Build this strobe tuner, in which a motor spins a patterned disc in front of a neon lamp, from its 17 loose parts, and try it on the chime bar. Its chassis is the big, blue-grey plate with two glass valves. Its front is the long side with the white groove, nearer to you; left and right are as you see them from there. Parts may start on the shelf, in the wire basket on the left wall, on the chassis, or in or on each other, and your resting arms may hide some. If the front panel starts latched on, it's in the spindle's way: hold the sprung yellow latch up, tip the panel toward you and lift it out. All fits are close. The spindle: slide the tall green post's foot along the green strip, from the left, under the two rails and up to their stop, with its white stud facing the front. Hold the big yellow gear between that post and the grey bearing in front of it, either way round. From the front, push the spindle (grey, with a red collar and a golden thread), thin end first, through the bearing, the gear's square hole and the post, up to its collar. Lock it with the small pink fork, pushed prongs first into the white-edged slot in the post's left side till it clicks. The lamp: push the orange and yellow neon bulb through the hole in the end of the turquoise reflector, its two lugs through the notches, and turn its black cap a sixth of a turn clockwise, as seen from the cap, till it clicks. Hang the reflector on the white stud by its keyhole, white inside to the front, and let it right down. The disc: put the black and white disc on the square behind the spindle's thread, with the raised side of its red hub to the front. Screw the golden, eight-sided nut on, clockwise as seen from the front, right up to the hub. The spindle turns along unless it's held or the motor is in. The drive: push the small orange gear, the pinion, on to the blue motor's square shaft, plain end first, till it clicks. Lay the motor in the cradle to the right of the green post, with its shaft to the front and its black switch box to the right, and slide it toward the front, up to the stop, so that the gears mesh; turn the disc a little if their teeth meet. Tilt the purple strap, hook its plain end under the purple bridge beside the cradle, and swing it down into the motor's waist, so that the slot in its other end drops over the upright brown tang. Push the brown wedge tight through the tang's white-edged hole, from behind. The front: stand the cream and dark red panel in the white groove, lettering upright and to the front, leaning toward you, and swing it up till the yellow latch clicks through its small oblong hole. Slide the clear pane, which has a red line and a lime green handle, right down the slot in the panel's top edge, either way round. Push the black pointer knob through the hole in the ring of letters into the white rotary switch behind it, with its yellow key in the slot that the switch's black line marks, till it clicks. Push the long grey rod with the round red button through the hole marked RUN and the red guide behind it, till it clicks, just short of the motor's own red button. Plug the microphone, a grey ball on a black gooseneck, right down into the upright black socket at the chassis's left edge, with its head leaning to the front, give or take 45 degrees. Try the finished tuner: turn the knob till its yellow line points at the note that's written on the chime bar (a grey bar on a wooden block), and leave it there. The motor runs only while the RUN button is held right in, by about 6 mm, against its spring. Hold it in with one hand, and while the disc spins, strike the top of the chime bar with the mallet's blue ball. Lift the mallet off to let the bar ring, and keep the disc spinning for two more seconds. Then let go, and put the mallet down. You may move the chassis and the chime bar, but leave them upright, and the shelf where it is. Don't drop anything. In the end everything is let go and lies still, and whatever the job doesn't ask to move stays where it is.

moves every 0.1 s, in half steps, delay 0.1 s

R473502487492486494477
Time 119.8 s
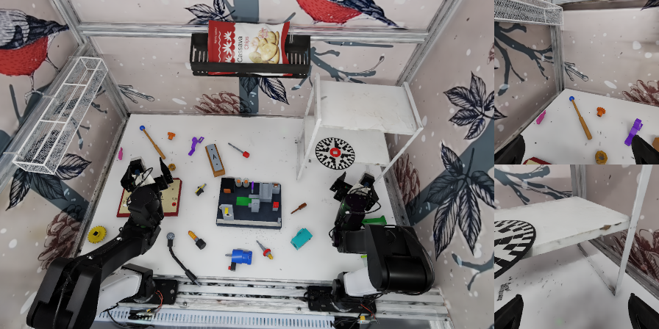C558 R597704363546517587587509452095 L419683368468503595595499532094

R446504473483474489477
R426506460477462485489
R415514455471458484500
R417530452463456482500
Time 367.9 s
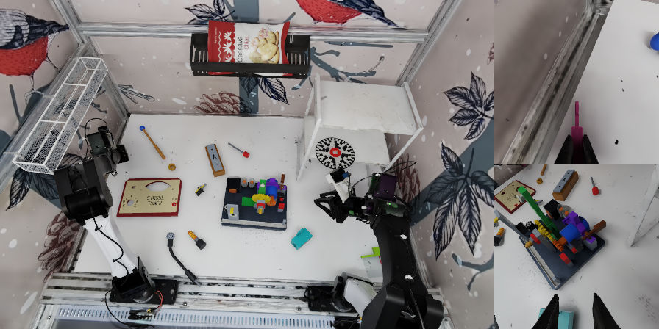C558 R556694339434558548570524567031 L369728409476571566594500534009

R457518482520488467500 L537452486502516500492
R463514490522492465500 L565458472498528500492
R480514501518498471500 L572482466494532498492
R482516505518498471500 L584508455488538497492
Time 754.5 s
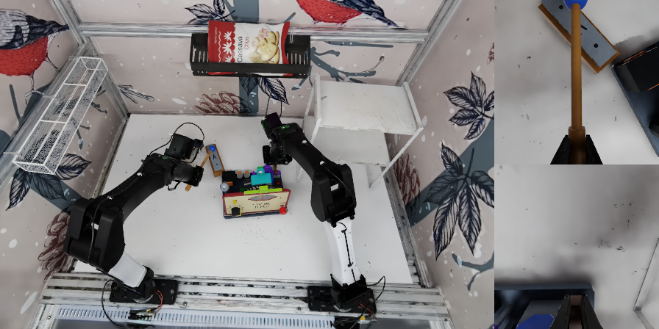C558 R528721392498597525600500508011 L455710371516590540593500463013

R496504470492486500490
R504506466488500499490
R510506467486514497490
R512506467484522497490
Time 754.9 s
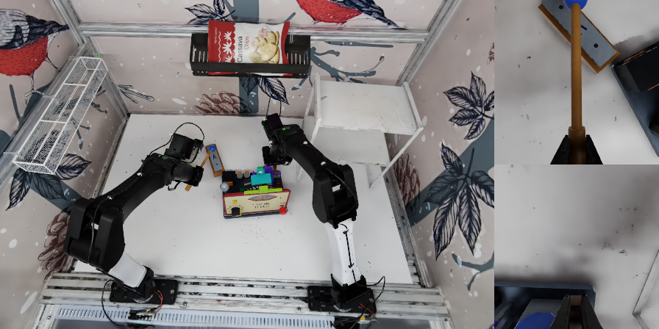C558 R528720392497596527599500511011 L455710371516590540593500463013

R506506470484512497490
R500506470484498497490
R502506470484494497490
R504506472484496497490
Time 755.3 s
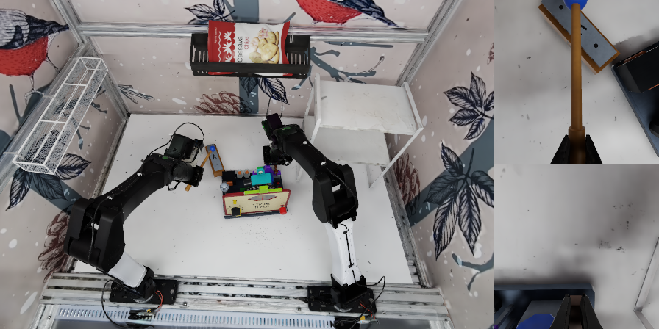C558 R528720392498596527600501507011 L455710371516590540593500463013

R504506472484496497490
R504506472484496497490
R504506472486496497490
R504506472486496497490
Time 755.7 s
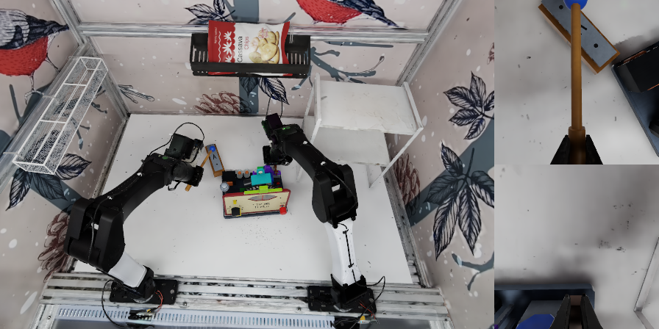C558 R528720392498596526600500507011 L455710371516590540593500463013

R503504478488496499490
R503504484492498498490
R503502490496498498490
R504502494500500498490
R502502494
R502502494
R504502494
R504502494
R504502494
R502502492
R502502492
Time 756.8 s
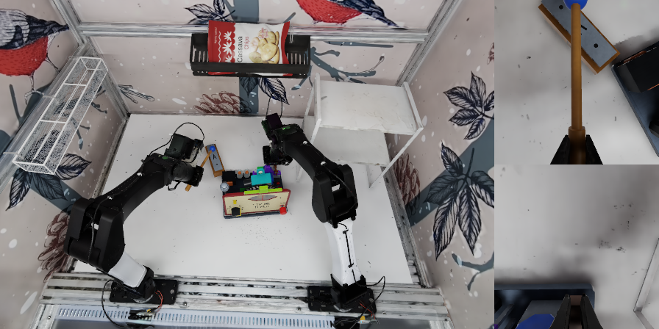C558 R528720392498596526600500507011 L455710371516590540593500463013

R504502494
R504502494
R504502494
R502502494
R502502492
R504502492
R501506486496498498490
R499510480492496498490
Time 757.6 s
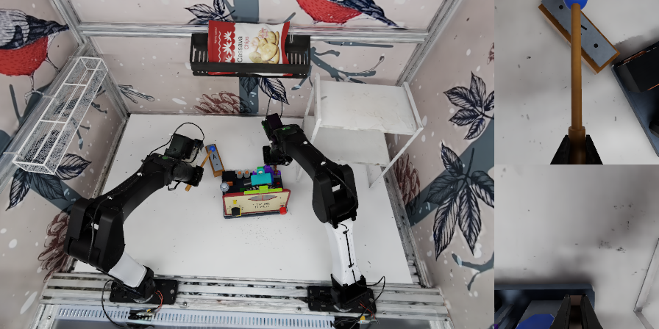C558 R528720392497596527600501507011 L455710371516590540593500463013

R499514474490496497490
R496518468488496497490
R498520468482494497490
R498522468478492495490
R498524466472488496490
R496526464470488496490
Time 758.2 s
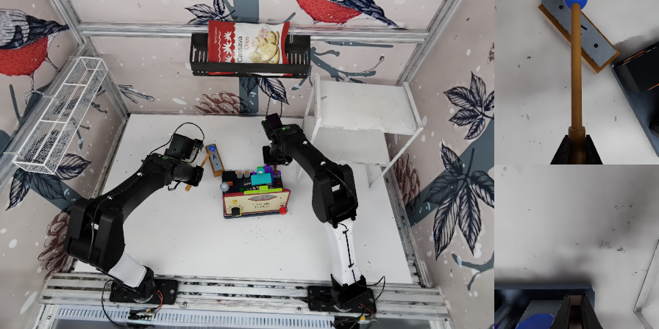C558 R528721392498597526600500508011 L455710371516590540593500463013

R496522464476490497490
R496520464482494499490
R498518464488498499490
R498518466494500500490
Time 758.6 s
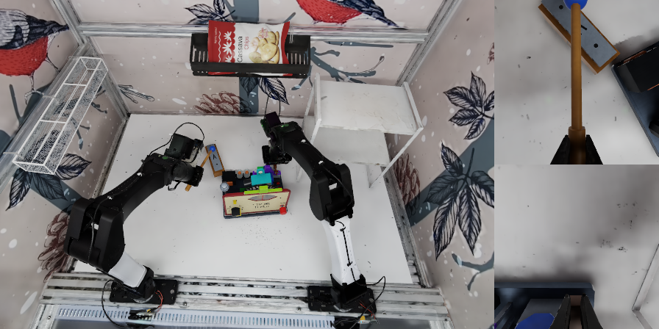C558 R528721392499597523600499510011 L455710371516590540593500463013

R500516466496502500490
R502516466498506498490
R502514468498508498490
R504514468500510496490
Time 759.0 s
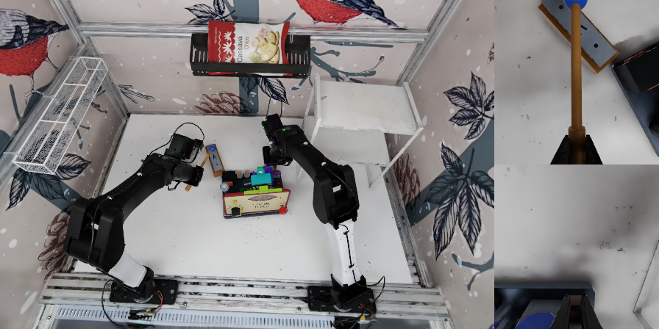C558 R528720392497596529600500508011 L455710371516590540593500463013

R504516470496508496490
R504518470490504497490
R502520470482500497490
R500524470478496495490
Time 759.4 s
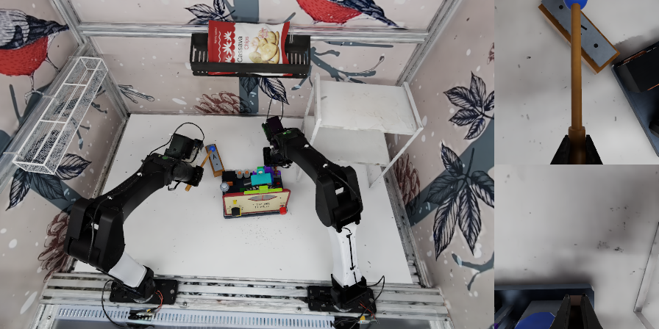C558 R528720391498595532600500506011 L455710371516590540593500463013

R500524470472494496490
R498526470470492496490
R496526468468490498490
R496526468470488500490
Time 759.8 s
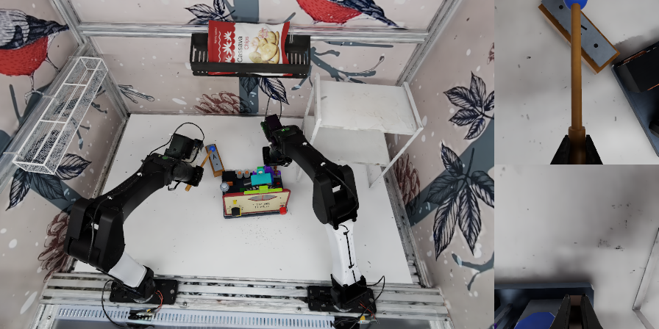C558 R528720391500596526600498508011 L455710371516590540593500463013

R496522468478492501490
R496520468488496501490
R498518470494500502490
R500516470498502502490
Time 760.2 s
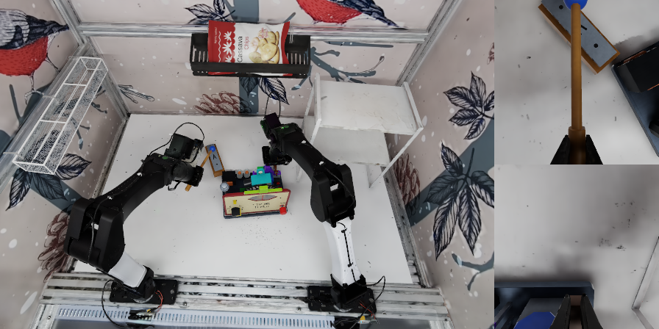C558 R528720391499597526600499509011 L455710371516590540593500463013

R500518470490500501490
R502520470484500499490
R502522470482500497490
R502522470482500497490
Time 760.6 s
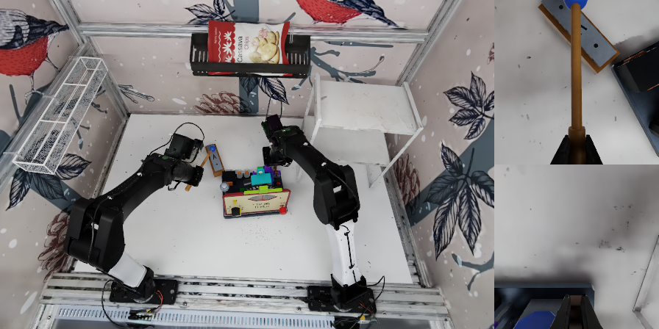C558 R528720391498596528600500509011 L455710371516590540593500463013

R502522470482500497490
R502522470482500497490
R501514484488500499490
R500506498496502500490
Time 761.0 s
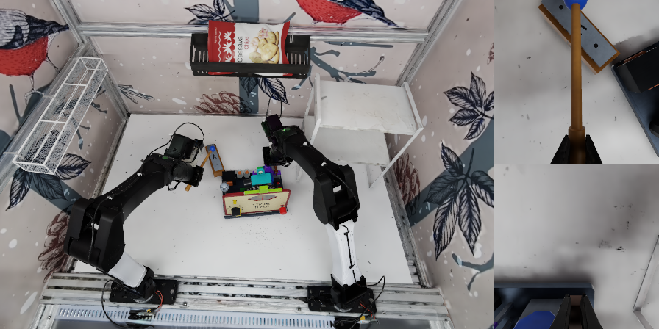C558 R528720391498596528600500509011 L455710371516590540593500463013

R500506498
R500506498
R500506498
R500506496
R500506496
R500506496
R500506498
R500506498
